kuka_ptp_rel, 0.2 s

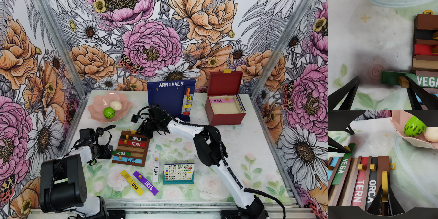R joints 41 149 121 -19 -31 -29, 420 183 33, 9 77 -63, 99 -12 -1, 10. L joints 15 85 35 -13 8 17, 307 361 25, 47 -2 -88, -7 -100 -2, 91. Camera -140 58 887, 65 -2 -76, -1 -100 2

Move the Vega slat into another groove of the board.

R: GRIP(0.0)
L: PTP_REL {A1 -0.17, A2 0.20, A3 0.16, A4 0.06, A5 -0.29, A6 -0.18}
L: GRIP(91.8)
